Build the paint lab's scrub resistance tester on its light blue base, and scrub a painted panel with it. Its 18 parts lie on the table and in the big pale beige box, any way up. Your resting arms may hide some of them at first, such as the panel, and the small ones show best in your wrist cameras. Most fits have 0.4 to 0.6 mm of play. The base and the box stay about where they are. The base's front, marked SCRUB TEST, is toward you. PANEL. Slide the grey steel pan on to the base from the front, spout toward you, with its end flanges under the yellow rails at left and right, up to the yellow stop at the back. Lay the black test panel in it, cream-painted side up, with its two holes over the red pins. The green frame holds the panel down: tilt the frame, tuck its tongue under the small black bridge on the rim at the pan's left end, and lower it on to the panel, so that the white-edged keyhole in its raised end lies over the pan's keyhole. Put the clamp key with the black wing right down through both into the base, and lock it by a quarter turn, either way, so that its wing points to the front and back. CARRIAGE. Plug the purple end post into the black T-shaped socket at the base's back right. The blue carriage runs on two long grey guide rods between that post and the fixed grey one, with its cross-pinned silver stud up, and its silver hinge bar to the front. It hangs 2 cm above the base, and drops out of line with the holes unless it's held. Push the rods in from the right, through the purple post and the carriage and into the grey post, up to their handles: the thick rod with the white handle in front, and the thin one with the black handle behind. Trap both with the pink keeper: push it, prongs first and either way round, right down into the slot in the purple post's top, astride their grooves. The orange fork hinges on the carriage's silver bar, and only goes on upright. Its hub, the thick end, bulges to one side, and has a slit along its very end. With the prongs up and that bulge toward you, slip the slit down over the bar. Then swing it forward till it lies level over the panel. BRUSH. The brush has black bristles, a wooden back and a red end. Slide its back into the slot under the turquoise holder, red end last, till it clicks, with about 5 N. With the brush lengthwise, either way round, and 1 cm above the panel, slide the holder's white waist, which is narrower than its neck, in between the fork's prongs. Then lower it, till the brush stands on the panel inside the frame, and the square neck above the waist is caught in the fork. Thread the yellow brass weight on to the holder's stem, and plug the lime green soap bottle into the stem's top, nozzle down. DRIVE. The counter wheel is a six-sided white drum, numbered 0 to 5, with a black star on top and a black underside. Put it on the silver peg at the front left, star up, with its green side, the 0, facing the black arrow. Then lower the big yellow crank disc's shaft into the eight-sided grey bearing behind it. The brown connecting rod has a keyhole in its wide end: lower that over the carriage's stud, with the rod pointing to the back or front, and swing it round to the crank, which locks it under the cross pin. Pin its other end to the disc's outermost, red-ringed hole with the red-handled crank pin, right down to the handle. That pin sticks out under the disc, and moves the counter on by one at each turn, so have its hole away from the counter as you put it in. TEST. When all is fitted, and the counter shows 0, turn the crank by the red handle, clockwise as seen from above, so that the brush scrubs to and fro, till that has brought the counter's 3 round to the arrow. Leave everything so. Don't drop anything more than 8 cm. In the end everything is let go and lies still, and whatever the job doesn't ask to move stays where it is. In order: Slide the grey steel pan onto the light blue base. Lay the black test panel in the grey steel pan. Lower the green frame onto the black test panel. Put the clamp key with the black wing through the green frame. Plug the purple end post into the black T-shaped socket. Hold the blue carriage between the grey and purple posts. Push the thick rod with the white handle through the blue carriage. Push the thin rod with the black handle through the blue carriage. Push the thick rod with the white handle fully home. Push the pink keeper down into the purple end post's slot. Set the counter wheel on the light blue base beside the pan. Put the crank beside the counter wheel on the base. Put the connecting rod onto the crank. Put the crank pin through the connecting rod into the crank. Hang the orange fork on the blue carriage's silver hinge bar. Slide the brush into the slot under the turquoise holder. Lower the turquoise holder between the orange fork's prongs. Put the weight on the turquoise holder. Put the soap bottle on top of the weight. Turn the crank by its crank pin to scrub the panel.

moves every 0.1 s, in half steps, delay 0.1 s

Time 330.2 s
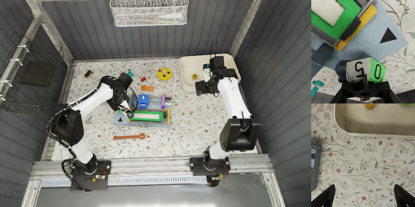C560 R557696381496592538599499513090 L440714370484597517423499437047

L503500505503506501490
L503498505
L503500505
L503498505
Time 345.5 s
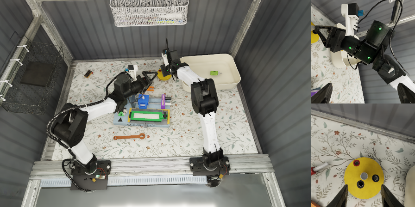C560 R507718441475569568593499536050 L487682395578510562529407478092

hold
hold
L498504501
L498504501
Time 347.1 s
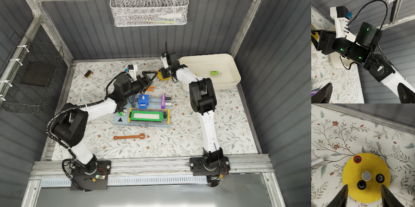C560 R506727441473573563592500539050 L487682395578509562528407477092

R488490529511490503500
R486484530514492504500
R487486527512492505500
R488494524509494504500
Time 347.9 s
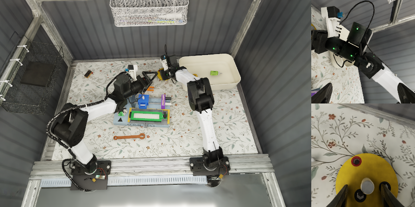C560 R505733444471573562591500542050 L487682395578509562529407478092

R492484520508496502500
R493480517508496502500
R494480514508496502495
R494480514508496502495
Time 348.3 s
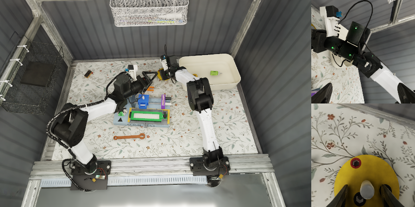C560 R505734445471572562591500542049 L487682395578509562529407477092

R494480514508496502500
R495482512508496502500
R497486511505496502500
R500492504
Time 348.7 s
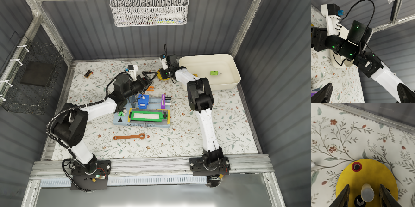C560 R504732446469570564590500544046 L487682395578509562529407477092

R501496502500500500460
R502502499500500500460
R501504497500500500475
R501504497498500501485
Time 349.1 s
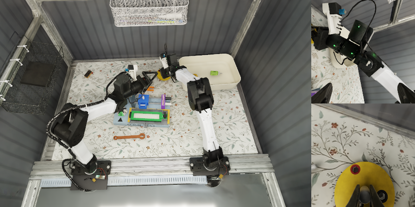C560 R504731447468569565590500544015 L487682395578509562529407478092

R501504497498500501485
R501504497500500500485
R501504497
R501504497
R501504497
R501504497
R500504496
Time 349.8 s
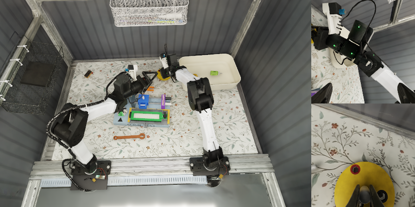C560 R504731447468569565590499544015 L487682395578509562529407478092

R500504496
R502504495
R502504495
R502504495
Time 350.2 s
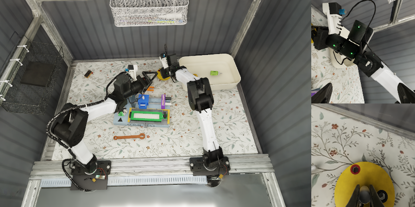C560 R504731447468568566590499544015 L487682395578509562529407478092

R502492492 L500498500
R505482488 L497494499501502502500
R503454471484508517490 L497494499
R500426453472516537490 L499494498
R494408438455526560490 L499492498
R487394432447534578490 L500490500
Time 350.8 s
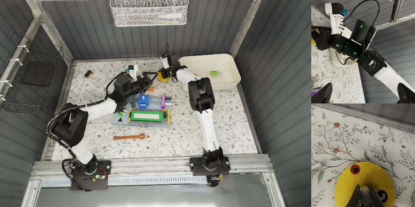C560 R504730443465571561591510541015 L487683394579510561529407478092

R481386435441540586490 L498488501
R479388432434542589490 L498488501
R479392432432540584490 L498486501
R480394433431536580490 L498486501
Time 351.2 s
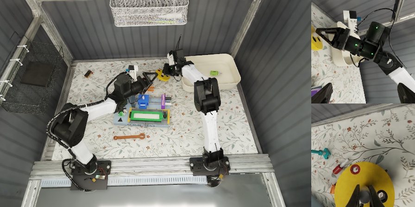C560 R504719435449570549585552514015 L487683394579511560530407478092

R481392435430534573490 L498486501
R484388436431532571490 L498486501
R487384437429530567490 L498486501
R488380439429528567490 L498486501
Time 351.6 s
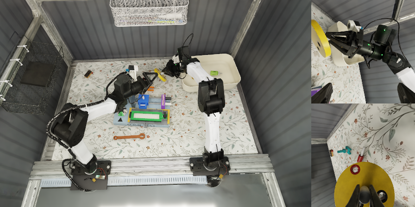C560 R502711427434565537562575477015 L487683394579511560530407478092

R488378439427526564490 L499488503
R488376439425524563490 L499490503
R489378440431520557490 L499494503
R491376446437518552490
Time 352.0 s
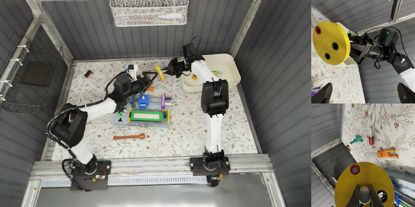C560 R502701420422557526534574442015 L487682394579510560529407477092

R493386454450514542490
R494398460460510535490
R496418468473504526490
R497432472483502518490
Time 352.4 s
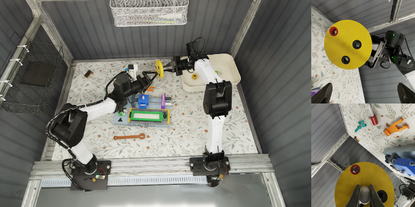C560 R501692415414547521516562423015 L487682394579510561529407477092

R498442479490500512490
R499444480496500509490
R500446482499498507490
R498446483501498506490
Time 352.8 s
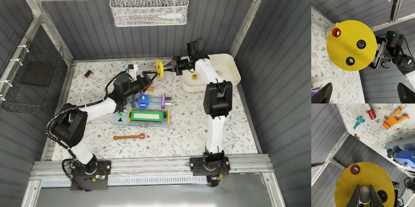C560 R501691414413546518512556418015 L487682394579510561529407477092

R499446485504498507490
R499444485506498506490
R498448488506498506490
R498462492505498504490
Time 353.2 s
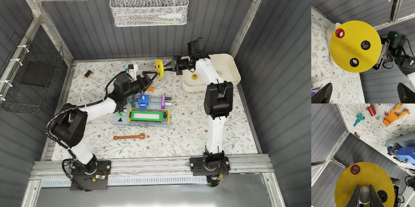C560 R501686412412544518511557418015 L487682394579510561529407477092

R499480498
hold
R501508502
R502508504
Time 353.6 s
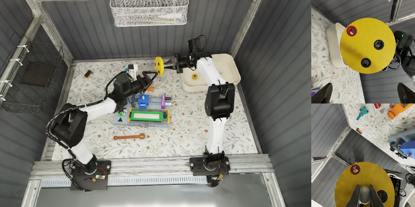C560 R501683411411542518511558419015 L487682394579510561529407477092

R500508504
R500508504
R500506504
R500506504
R499508503
R499510503
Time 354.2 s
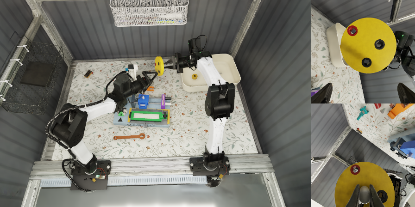C560 R501682412411542518511558419015 L487682394579510561529407477092

R499510503
R499510503
R499510503
R499510503
R499510503
R500506500
hold
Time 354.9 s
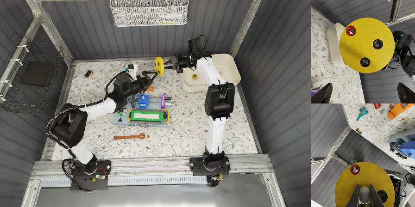C560 R501683412411542518511558419015 L487682394579510561529407477092

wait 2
L510500510496498497500
L518498517494498497500
L524500524491498496500
L521520518487498498500
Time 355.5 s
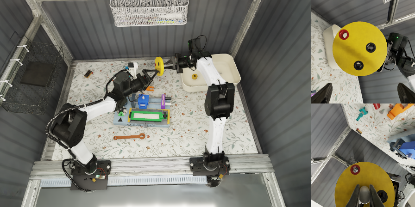C560 R501683412411543518511557419015 L488677395579507561527407475092

L520542516482498500500
L519550515481498503500
L521542518483496502500
L523536517485496501500
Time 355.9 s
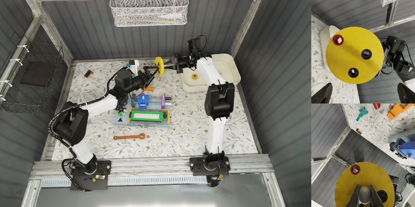C560 R501683412411543518511557419015 L489677398579507561525406477092

L523536517484496500500
L522540516482496500500
L516542512485496501500
L513542507486498503500
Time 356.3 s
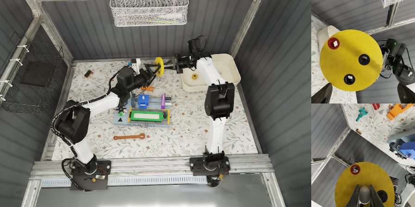C560 R501684412411543518511557419015 L492676400579507561524405480092

L510542506488498504500
L510540506488498504500
L510540506490498503500
L510540506490498503500
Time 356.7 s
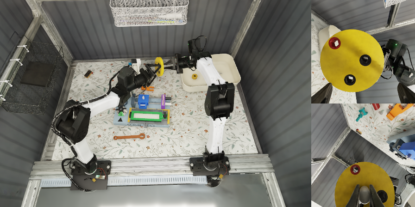C560 R501684412411543518511557419015 L492676400578508561524405481092

L508536502492498502500
L505520502
L502506499
hold
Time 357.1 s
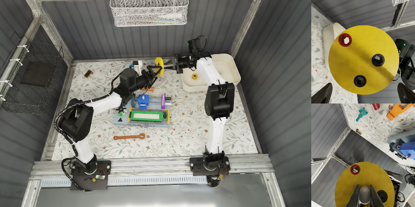C560 R501684412411543518511557419015 L493681401578511562525404485092

hold
L504504503
L510504506
L515504510
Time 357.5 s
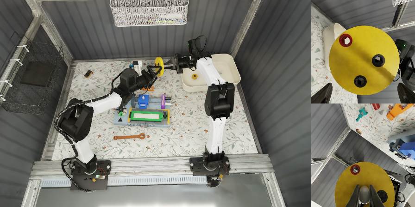C560 R501684412411543518511557419015 L493681401578511562526404486092

L516498512
L516492512
L510492510
L509492509
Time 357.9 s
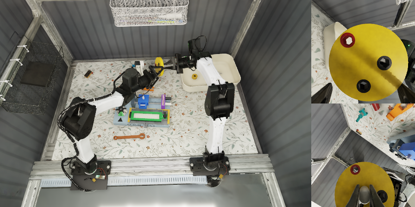C560 R501684412412543518511557419015 L495683402578512562526404486092

L506492506
L503492505
L502492504
L502492504
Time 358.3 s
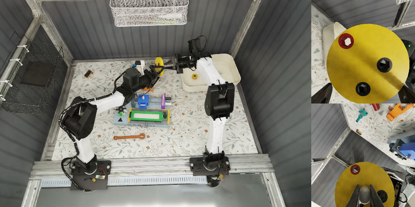C560 R501684412412543518511557419015 L496683403578512562526404486092

L502494504
hold
hold
L500498500500502500460
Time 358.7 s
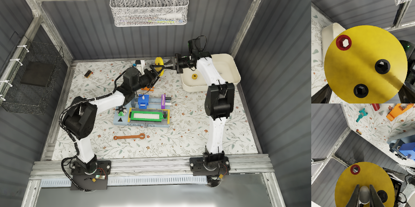C560 R501684412412543518511557419015 L496682403578511562525404485092

L500498500500502500460
L500496500500502500460
L500498500500500500460
L500498500500500500460
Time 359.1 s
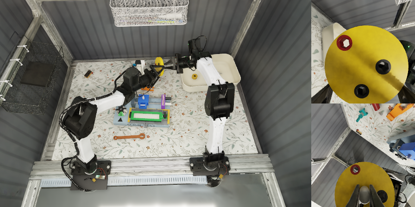C560 R501684412412543518511557419015 L496682403578512562526404486090

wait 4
R500498500500500500528
R500498500500500500528
R500500500500500500523
L500494500
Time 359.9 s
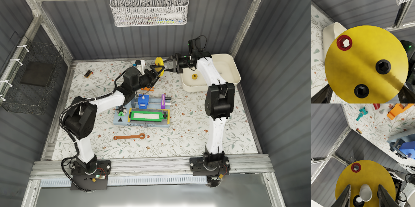C560 R501683412411542518511558419042 L496682403578512562526404486090

R502504504 L500494500
R502506504 L500494500
R502504504 L500494500
R499504503 L500494500
R499504503 L500494500
R502504504 L500494500
R502504504 L500494500
R502504504 L500494500
R499504503 L500494500
R501504502 L500494500
R501504502 L500494500
hold
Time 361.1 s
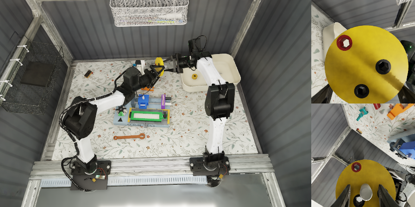C560 R501683412411542518511558419043 L496682403578512562526404486090

hold
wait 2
R509498500
R519494497
R550484492503500496500
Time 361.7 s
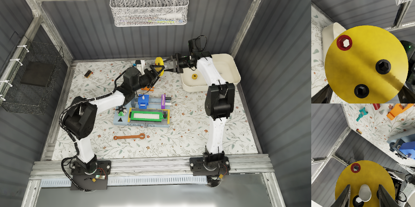C560 R501683412412543518511558419043 L496682403578512562526404486090

R582476484507498492500
R562492485527488474500
R527512483545476458500
R489540483558464442500 L477508492501496515490
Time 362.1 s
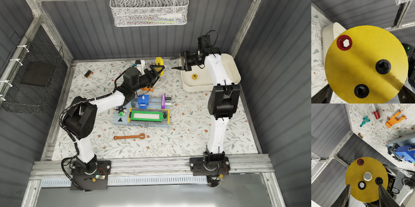C560 R513680413415547523515563424043 L496682403578512562526404486090

R469556485562458433500 L455516483502494529490
R468556492562456433500 L418540465500492559490
R475554500561458436500 L386564448496490582490
R480548506559458437500 L361592438490492600490
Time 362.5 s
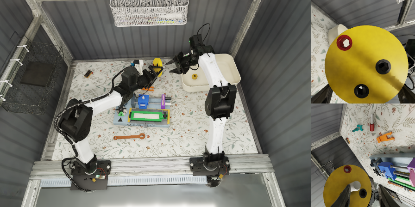C560 R507685411427564523548573451043 L492681400575520563537409484090

R479548507557456438500 L350618431482498614490
R477544508557454438500 L342638416473508623490
R476544510555454437500 L336642404466518627490
R475544513553452438500 L336616401466526618490
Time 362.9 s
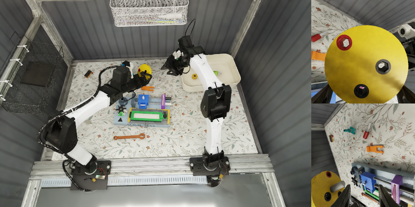C560 R503690410441576528575564485043 L472688393556552564575435487090

R474542516553452438500 L341582406467532608490
R475542520551450439500 L353554420468536594490
R475546520550450437500 L360540429469538587490
R470550516543452441500 L379544447470530568490
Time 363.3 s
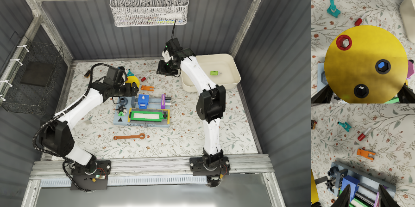C560 R497694410456583535590539520043 L452696385531579552595474482090

R465552512538454444500 L396552458472524554490
R467552506529462453500 L427562462474516536490
R472552503522470461500 L452566462476510527490
R484546504514480472500 L473564462478508518490
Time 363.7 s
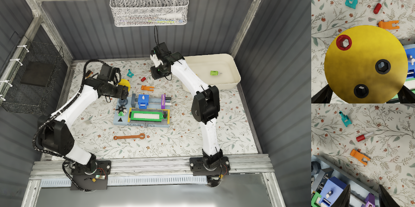C560 R491697410468585541588511546043 L440698383518587545596494474090

R488542504508488480500 L477564460477506517490
R494538506502494487500 L480556463478504514490
R496538505500496491500 L481548469482502512490
R495534503 L481544469482500509490
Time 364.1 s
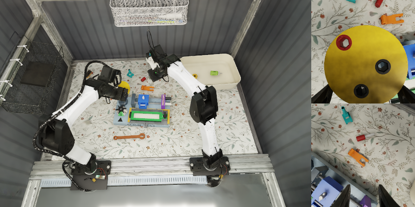C560 R489699409472585544585501552043 L439701382516589543596496472090

R495530503 L483544468482500509490
R495530503 L483542468482500509490
R494530501 L482540471482500509490
R496528500 L484534474484502508490
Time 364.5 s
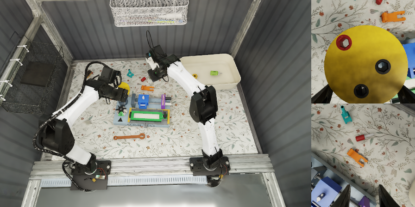C560 R489700410473586544585500553043 L438703381515590541596497472090

R497522499 L487524480488500507490
R500510500 L491514487493500504490
L494504494
L498500496
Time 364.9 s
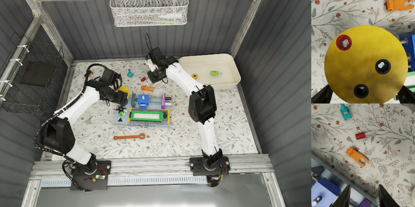C560 R489703410473586543585500553043 L437707378513593536596498472090

hold
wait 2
L502502504501500502490
L504508507500498504490
L504514507
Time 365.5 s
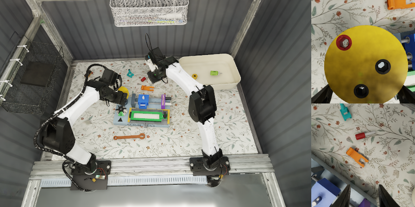C560 R489703410473586543585500553043 L436707378512593536596498472090

L506518506
L506514506
L506508508
L507504510
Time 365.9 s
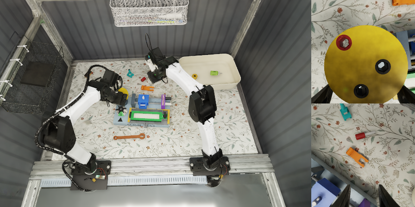C560 R489703410473586543585500553043 L435709378509593534596500473090

L507502510
L508502507
L508502507
L508502507
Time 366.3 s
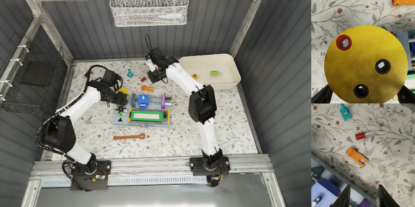C560 R489703410473586543585500553043 L436709378510593535596500473090

L507500505
L506500503
L504500503
hold
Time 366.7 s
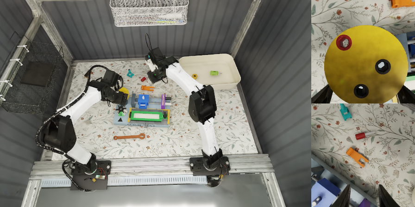C560 R489703410473586543585500553043 L436710379510593536596500473090

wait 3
L501500497499502498490
L505500497
L505500497
L505500497
L504500498
L504500498
L504498498
L504500498
hold
L504498498500502496490
L504498498
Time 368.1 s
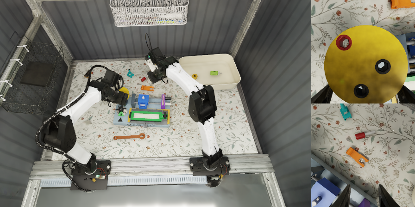C560 R489703410473587543585500553043 L437710379510593536596500473089

L504498498
hold
hold
L498496501
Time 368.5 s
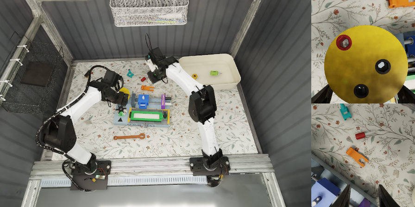C560 R489703410473586543585500553043 L437710379512593535596498472089

L498496501
L498496501
L500496500
L500494500
L500496500
L500494500
L500494500
L500494500
L500496500
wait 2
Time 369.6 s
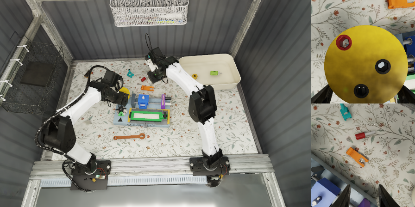C560 R489703410473586543585500553043 L438710379512593536596498472089

hold
L498506501
L498512501
L498514501
L500516500
L500518500
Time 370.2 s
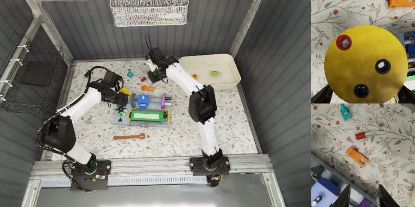C560 R489703410473586543585500553043 L437711379512593536596498472089

L502518499
L502520499
L502522499
L502520499
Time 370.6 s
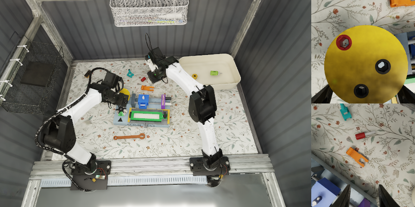C560 R489703410473586543585500553043 L437713379512592537596498472089

L502522499498502501490
L502524499
L502524499
L500526500
